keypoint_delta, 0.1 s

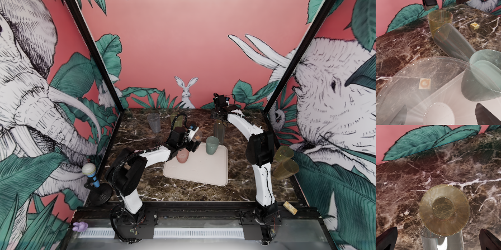R 233 739 682, 19 77 61, 95 2 -32, 90. L 48 754 513, 61 50 61, 71 -1 -70, 78. Camera 882, 1 77 63, 100 -1 0

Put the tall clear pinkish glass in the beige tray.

R513535520491523473500518472 L500523501496501505504501496
